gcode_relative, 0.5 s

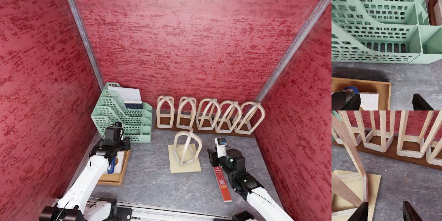R 316 -197 178, 84 26 -47, 30 -95 1, 40. L 328 315 164, 69 5 -73, 12 -99 4, 61. Camera -78 53 872, 69 4 -72, 9 -100 3

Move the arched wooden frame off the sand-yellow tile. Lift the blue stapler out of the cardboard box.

T1 G91 G1 X-12.2 Y36.0 Z17.6 A-1.1 B4.2 C7.4 S39.3
T2 G91 G1 X-36.4 Y40.2 Z-22.8 A-0.6 B14.1 C1.4 S60.0
